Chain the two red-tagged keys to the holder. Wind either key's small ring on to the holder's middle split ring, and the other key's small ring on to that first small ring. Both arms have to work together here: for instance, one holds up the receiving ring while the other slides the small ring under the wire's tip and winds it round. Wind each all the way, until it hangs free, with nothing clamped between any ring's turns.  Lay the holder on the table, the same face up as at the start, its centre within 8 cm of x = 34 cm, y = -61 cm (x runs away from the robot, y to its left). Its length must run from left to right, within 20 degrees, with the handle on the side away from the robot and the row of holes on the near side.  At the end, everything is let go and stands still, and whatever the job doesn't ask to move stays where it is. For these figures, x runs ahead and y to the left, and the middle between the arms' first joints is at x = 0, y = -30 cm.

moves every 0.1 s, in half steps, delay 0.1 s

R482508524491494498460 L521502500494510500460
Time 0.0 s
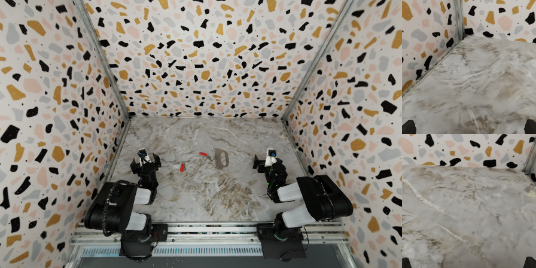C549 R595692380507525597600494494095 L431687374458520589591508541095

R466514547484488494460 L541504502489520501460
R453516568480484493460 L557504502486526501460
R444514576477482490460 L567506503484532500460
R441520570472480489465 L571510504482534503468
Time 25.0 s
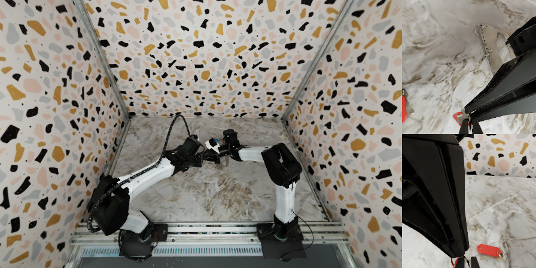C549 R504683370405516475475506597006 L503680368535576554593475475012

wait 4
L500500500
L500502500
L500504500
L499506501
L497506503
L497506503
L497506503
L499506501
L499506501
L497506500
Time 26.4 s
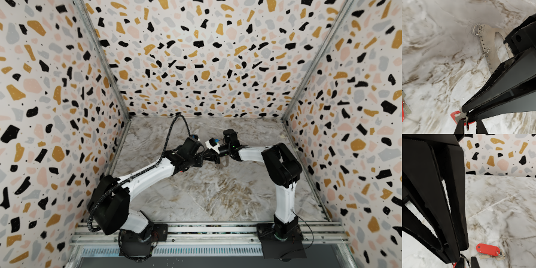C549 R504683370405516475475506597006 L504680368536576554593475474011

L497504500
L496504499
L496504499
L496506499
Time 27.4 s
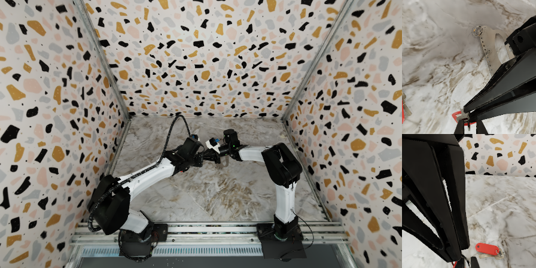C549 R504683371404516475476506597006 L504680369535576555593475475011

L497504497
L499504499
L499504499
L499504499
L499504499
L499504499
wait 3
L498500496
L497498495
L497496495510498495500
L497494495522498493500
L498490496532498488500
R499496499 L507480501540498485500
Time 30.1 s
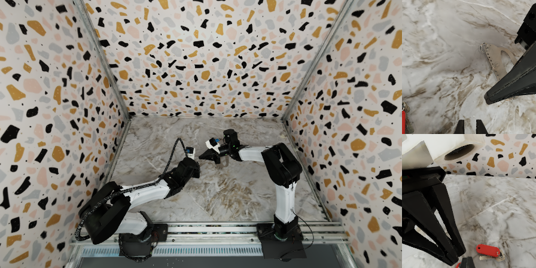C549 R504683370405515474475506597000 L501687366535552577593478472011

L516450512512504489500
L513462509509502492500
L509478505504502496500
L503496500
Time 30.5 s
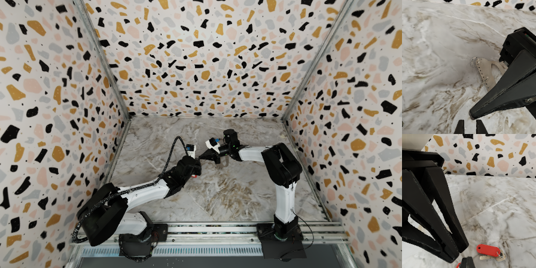C549 R504682370404515475475506597000 L503681368539545580592475470011

L500506497
L500506497
L500506497
L500506497
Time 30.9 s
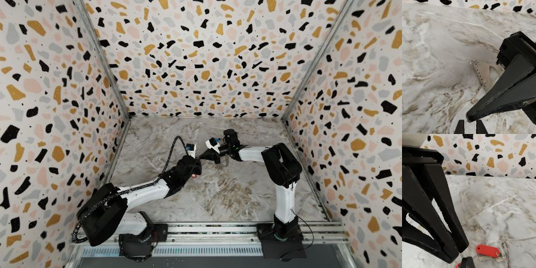C549 R504683371404515475475506597000 L503680368539545580592475469011

L500506497
L500506497
L500506497
L500504497
L499504499
hold
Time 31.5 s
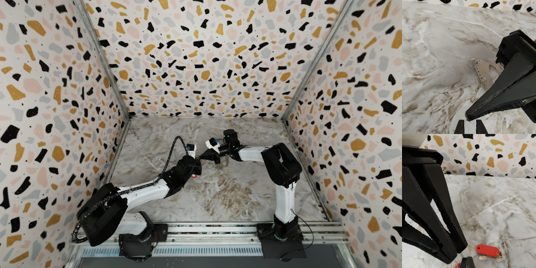C549 R504683371404515475475506597000 L503681368539546580592475469011

hold
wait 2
R518498500501502496500 L491496489500504503500
R536498502501504490500 L480492477498508506500
R545496497502510480514 L470492471494514513500
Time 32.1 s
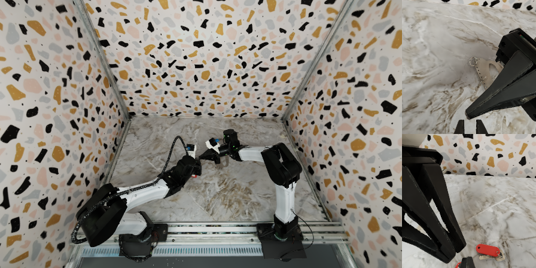C549 R505683370405516474475507597000 L503680367540546579591475468011

R554488497503514476512 L464504468488520519500
R555478490507518468508 L457526476483526528500
R554482484506520463500 L459536477479534532500
R554492478504522456500 L463532478479540535500
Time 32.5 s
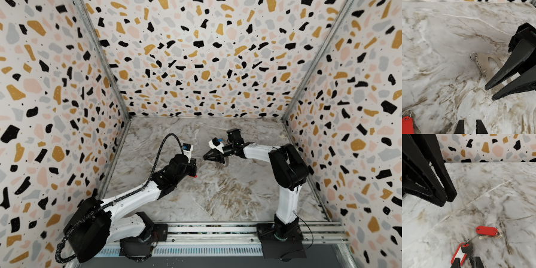C549 R511683371406527481482509598012 L497677364543551575590479462011

R555502477501524450500 L469524475479544535500
R558510477500526449500 L470522473479546535500
R561512476498526448500 L470524471478548534500
R561512474498526448500 L466528470477548535500
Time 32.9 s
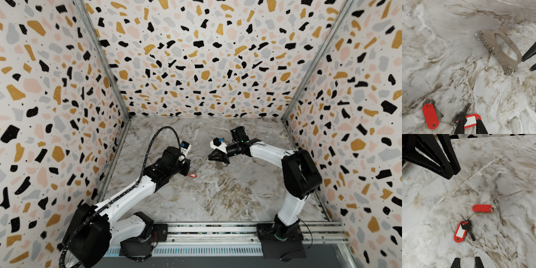C549 R517681369412546492496509600012 L491678363546563563585489449011

R562512472500526446500 L465534467474548536500
R562510472500526446500 L465538467474548536500
R561508471500526446500 L465536464474548536500
R548504476499520462500 L475532468479536524500
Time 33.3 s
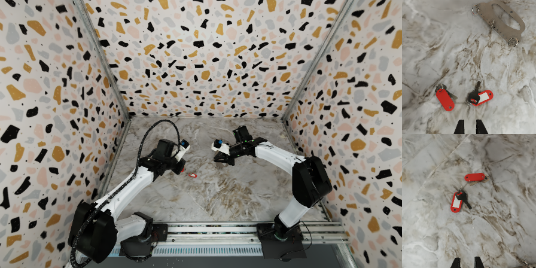C549 R525683367425566503510507599012 L485680362545575548575497434011

R544500480499520465500 L477528469480534522500
R543496482499520467500 L477528469480530520500
R540492482501518469500 L476524476480528520500
R533488484501514477500 L482520478484522515500
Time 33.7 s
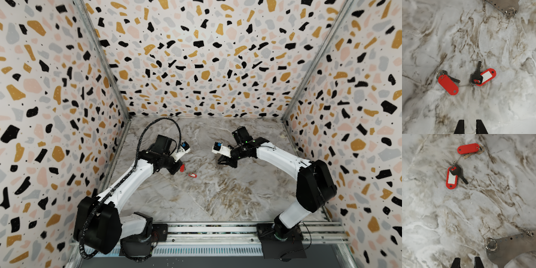C549 R530685365438578508519505598012 L481681360542583536564501423011

R525486487502510486500 L483520477484520512500
R518486489502506491500 L483520477484520512500
R512486489502502494500 L480520480482520514500
R509484490 L479518481482520514500
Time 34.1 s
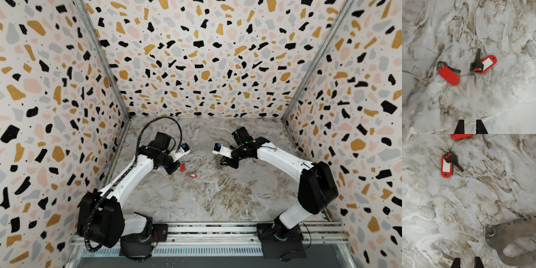C549 R533685365444582511524504597012 L478682359539587529557502418011

R506482490 L482518481484516512500
R505482491 L486518482485512508500
R502488494 L492518482488506505500
R501496499 L492516485489504504500
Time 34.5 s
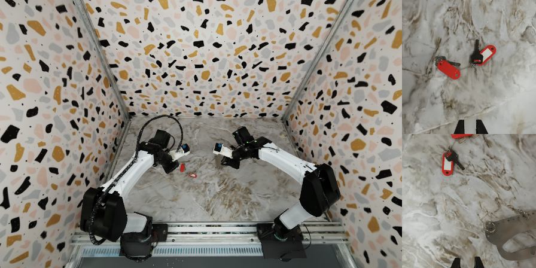C549 R534683363445583512524502597012 L477682358537590524551502414011

L493514486490502502500
L495514488490500502500
L495512490492500501500
L498510493494500500500
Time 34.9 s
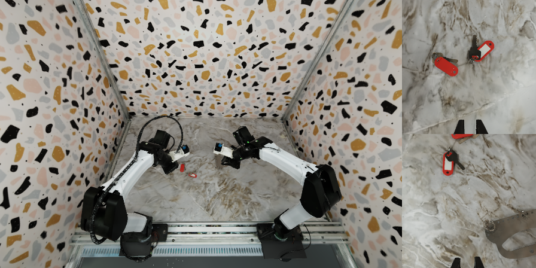C549 R534682363445583512524502597012 L476683357536591521550501413011

L498504496
L501502496
hold
hold
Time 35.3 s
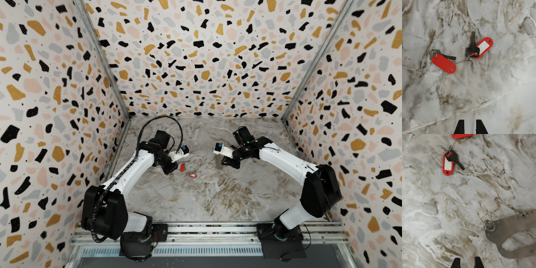C549 R534682363445583512524502597012 L476684356536591520550500413011

hold
R484510497511494491500 L506512505494512492500
R470518492522486482500 L511522512488526487500
R458524490532480475500 L517528517486536482500
R459526495538480472500 L522524520487544478500
R465532504542482471500 L525516517490548475500
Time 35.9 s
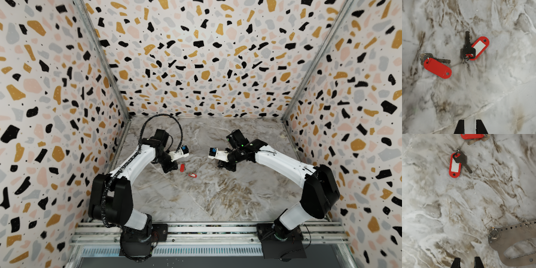C549 R528683360451586515515492598012 L476689359542591509541490409011

R469538508543482466500 L526514515488550474500
R469542508543482466500 L525516511488550474500
R472544507545482465500 L524518506486550474500
R472542507543482466500 L523518501484550473500
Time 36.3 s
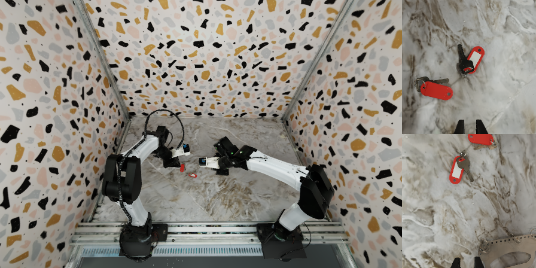C549 R520686358460588527500471596012 L479693364552585493518481404011

R472540507545482465500 L523518499481548473500
R471538509545482465500 L521518497481548473500
R471536509546482466500 L521518492480546474500
R468530509548482467500 L516518488479542476500
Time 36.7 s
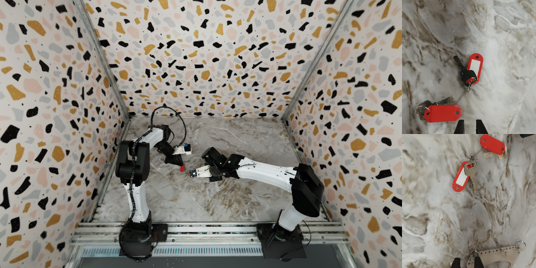C549 R513691355470587539481455587012 L482698368557579475493474404011

R467526511549482469500 L515520484479538479500
R481518515535490478500 L510508477482526484500
R484514518534492479500 L508508473482518487500
R484510518533492481500 L507504471484514491500
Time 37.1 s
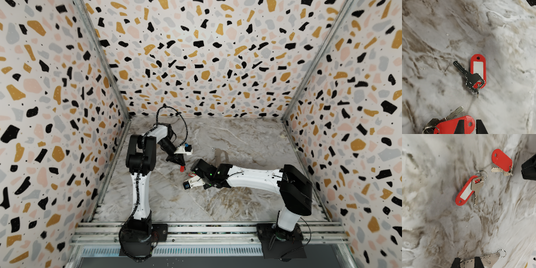C549 R507695353476583550464444574012 L483703370558572462475472407011

R481512515533492481500 L509510478484512491500
R482510511526494486500 L506508478484508494500
R484504512523494489500 L506508478486504495500
R487498515522496490500 L504504477486504495500
